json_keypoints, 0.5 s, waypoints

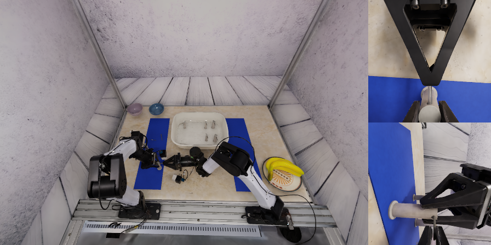R 229 200 64, -9 100 -4, 1 4 100, 3. L 228 247 57, 4 -49 -87, -100 -8 0, 19. Camera -157 50 862, 65 6 -76, 4 -100 -4
{"right": {"points": [239.8, 80.8, 68.9, 229.2, 199.7, 52.4, 229.5, 200.7, 75.3]}, "left": {"points": [222.4, 305.8, 161.5, 208.0, 245.4, 57.0, 247.1, 248.7, 57.1]}}

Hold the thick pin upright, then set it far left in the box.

{"right": {"points": [238.7, 95.2, 68.6, 228.1, 214.2, 53.6, 228.4, 215.1, 73.5]}, "left": {"points": [221.3, 307.6, 158.1, 212.4, 247.2, 54.0, 238.8, 248.9, 54.1]}}
